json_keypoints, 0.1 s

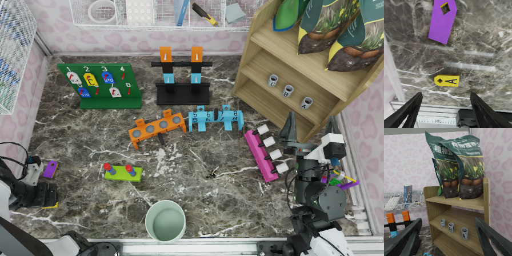R 295 -289 326, 94 -9 34, -6 -99 -11, 94. L 153 455 53, 1 2 -100, 10 -99 -2, 81. Camera 21 -1 896, 40 -1 -91, 0 -100 1
{"right": {"points": [182.8, -277.6, 285.7, 298.7, -232.3, 332.4, 291.8, -345.6, 319.8]}, "left": {"points": [151.5, 452.5, 173.3, 158.2, 404.4, 52.4, 148.2, 505.2, 54.2]}}

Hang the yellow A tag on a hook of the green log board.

{"right": {"points": [182.8, -277.6, 285.8, 298.7, -232.3, 332.5, 291.8, -345.6, 320.0]}, "left": {"points": [149.6, 452.7, 173.3, 154.9, 403.4, 52.9, 144.8, 504.3, 53.7]}}
